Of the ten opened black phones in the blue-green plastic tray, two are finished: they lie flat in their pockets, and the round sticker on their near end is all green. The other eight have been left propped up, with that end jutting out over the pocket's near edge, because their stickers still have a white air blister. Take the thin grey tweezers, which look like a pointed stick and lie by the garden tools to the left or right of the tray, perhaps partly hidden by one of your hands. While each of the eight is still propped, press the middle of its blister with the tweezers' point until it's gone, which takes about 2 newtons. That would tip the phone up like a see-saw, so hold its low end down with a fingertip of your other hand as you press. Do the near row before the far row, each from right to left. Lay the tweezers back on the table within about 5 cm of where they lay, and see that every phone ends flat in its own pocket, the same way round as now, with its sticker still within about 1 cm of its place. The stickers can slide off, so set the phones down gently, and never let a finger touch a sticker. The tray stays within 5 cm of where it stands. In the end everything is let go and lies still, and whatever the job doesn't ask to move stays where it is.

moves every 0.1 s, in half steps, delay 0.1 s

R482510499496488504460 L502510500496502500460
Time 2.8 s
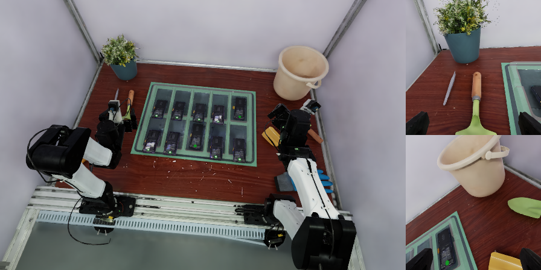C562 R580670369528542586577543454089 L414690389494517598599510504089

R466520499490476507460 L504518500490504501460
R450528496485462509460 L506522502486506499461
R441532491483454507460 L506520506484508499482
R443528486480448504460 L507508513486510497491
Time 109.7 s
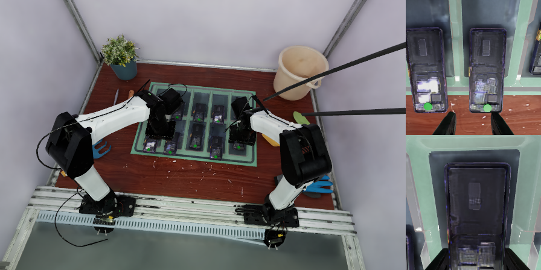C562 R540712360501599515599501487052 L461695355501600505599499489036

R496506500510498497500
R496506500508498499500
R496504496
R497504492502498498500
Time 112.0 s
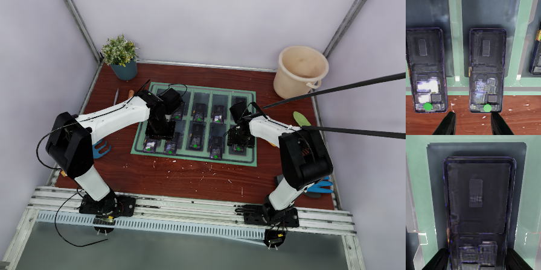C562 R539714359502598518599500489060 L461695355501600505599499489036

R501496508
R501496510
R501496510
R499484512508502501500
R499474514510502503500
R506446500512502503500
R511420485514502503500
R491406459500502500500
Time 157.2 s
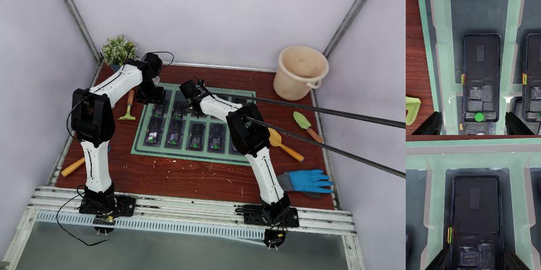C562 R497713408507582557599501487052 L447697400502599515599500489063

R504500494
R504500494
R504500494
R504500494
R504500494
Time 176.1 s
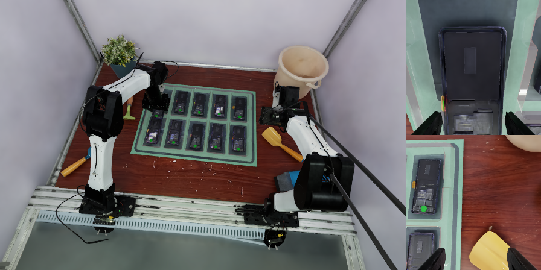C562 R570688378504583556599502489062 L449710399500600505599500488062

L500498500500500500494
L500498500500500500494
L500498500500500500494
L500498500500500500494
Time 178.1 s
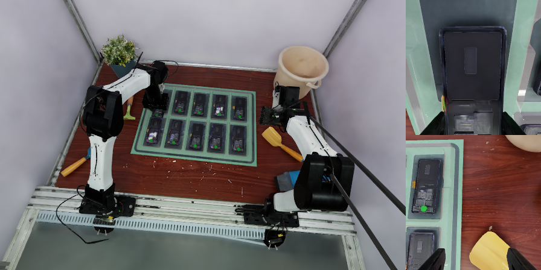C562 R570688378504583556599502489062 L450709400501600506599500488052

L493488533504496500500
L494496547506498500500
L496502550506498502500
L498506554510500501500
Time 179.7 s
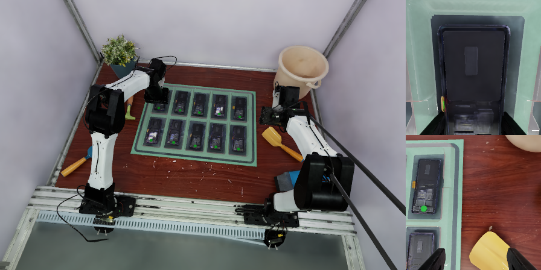C562 R570688378504583556599502489062 L449714415505597524599498490052

L499502488506500504500
L499500488
L499500488
L499500488
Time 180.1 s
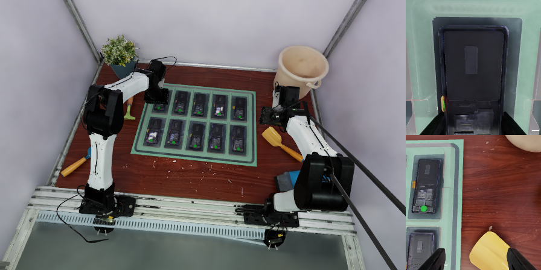C562 R570688378504583556599502489062 L449714415505596527599498489052

L499500488
L499500488
L499500490
L499502490
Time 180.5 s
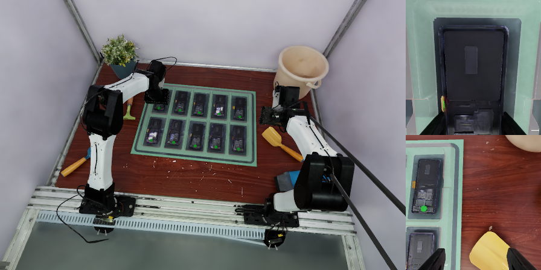C562 R570688378504583556599502489062 L449714415504596529599499489052

L499502490
L499502490
L499502492
L500500494
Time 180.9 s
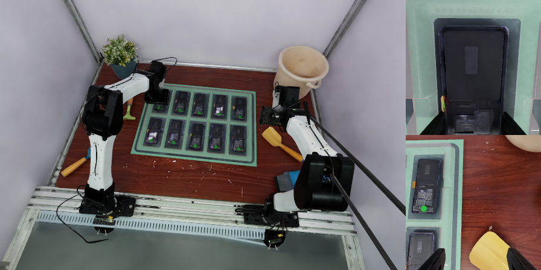C562 R570688378504583556599502489062 L449714415503596529599500489052

L500500494
L500500494
L500500494
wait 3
L502496504
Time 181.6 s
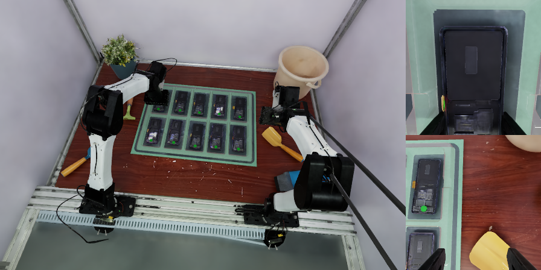C562 R570688378504583556599502489062 L449715414503596528599500490052

L502496504
L502496504
L502496504502500500514
L502496504502500500511
L502496506502500498506
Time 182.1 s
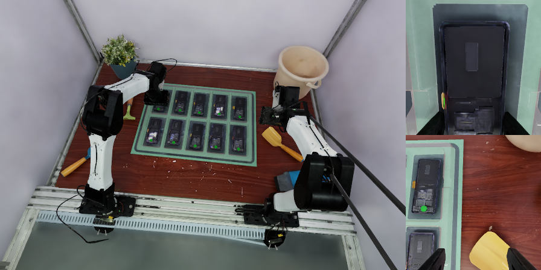C562 R570688378504583556599502489062 L449715413503597526599500489060

L499494512
L499494514
L501494514
L505482514508500497500
L505472516510500497500
L505428514515500493500
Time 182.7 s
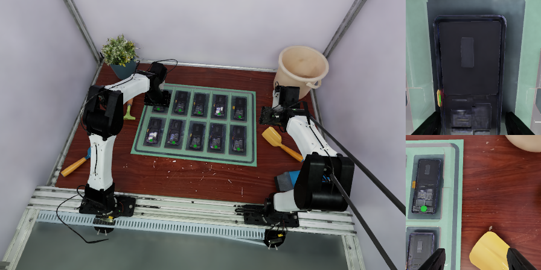C562 R570688378504583556599502489062 L449715412503597525599500489063

L503386512521500490500
L484368479517502491500
L464376445508502495500
L439416412492502501500
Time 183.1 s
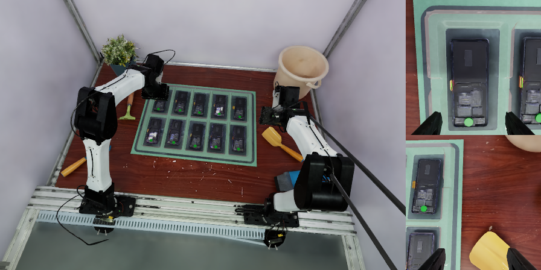C562 R570688378504583556599502489062 L449699412507594535599497489063

L422450400480500506500
L425484410479502508500
L434498423479502508500
L452504446484504505500
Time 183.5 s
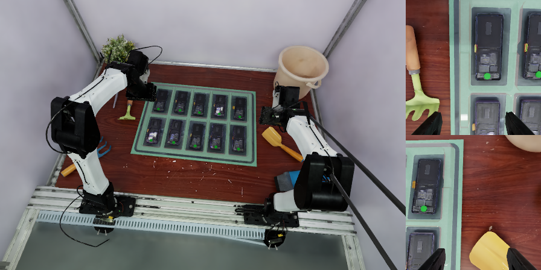C562 R570688378504583556599502489062 L438688399505595531599498490063

L463502465490504505500
L474502478494504502500
L479498486
L486498495500502502500
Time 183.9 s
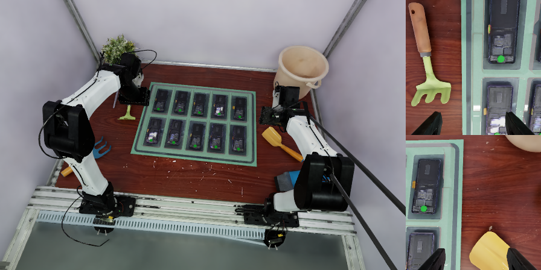C562 R570688378504583556599502489062 L433688394504596527599499490063

L488498499
L492498499
L494500498
L494500498
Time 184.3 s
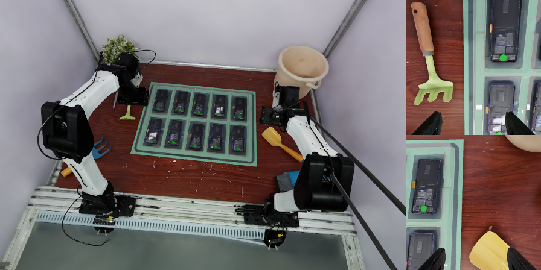C562 R570688378504583556599502489062 L432688394504596527599499489063

L494500498
L494500498
L494500498
L496498500
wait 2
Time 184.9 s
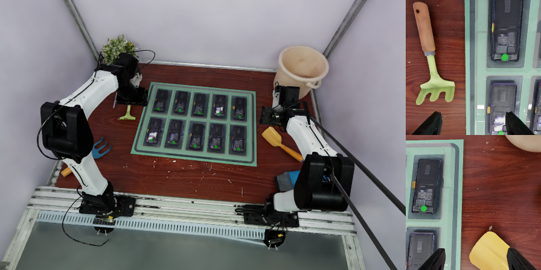C562 R570688378504583556599502489062 L431688394503596527599500489063

hold
hold
hold
hold
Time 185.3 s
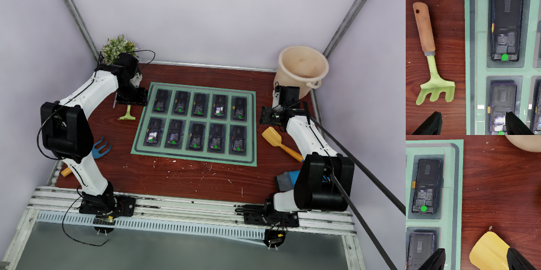C562 R570688378504583556599502489062 L431688394503596527599500489063

hold
hold
hold
hold
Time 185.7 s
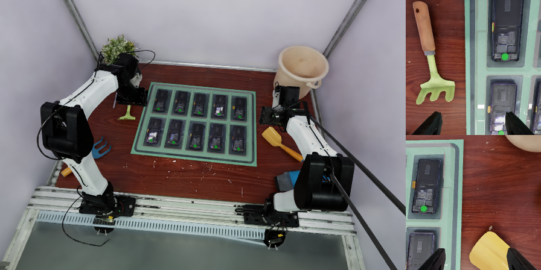C562 R570688378504583556599502489062 L431688394503596526599500489063

hold
hold
hold
hold
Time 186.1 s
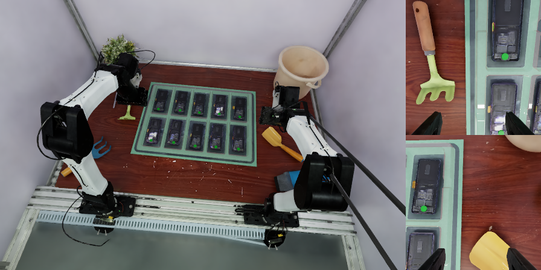C562 R570688378504583556599502489062 L431688394503596526599500489063

done
